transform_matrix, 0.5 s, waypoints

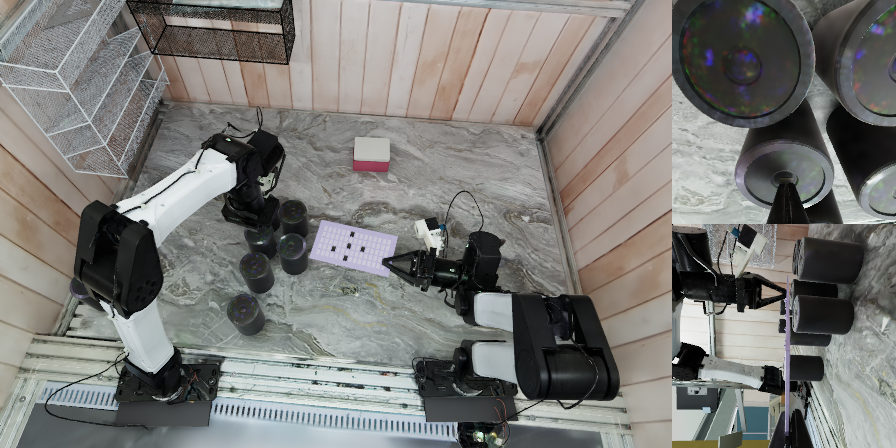R 210 -146 124, 25 96 -9, 7 -11 -99, 1. L 302 132 112, 0 0 -100, -29 -96 0, 0. Camera -120 -24 871, 49 -2 -87, -2 -100 1
right matrix: 0.964 0.074 0.254 0.210 -0.246 -0.108 0.963 -0.146 0.099 -0.991 -0.086 0.124; gripper: 0.001
left matrix: 0.956 -0.293 -0.002 0.302 -0.294 -0.956 -0.003 0.132 -0.001 0.004 -1.000 0.112; gripper: 0.000

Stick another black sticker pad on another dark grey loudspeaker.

right matrix: 0.964 0.074 0.254 0.210 -0.246 -0.108 0.963 -0.146 0.099 -0.991 -0.086 0.125; gripper: 0.000
left matrix: 0.956 -0.290 0.050 0.263 -0.286 -0.955 -0.078 0.017 0.070 0.060 -0.996 0.163; gripper: 0.019
